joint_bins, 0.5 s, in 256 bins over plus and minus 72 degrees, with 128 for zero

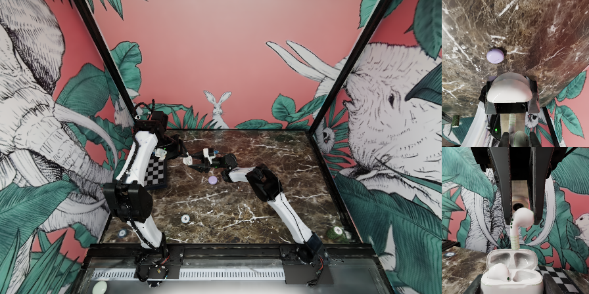R joints 40 153 103 82 -56 19, 370 193 173, -16 94 29, 98 12 15, 49. L joints -1 101 105 -78 28 -101, 366 210 240, 21 -49 -85, 98 12 18, 16. Camera -126 53 887, 63 -1 -77, 0 -100 0

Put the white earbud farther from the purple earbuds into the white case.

128 128 128 128 128 128 105 127 128 123 132 128 128 35
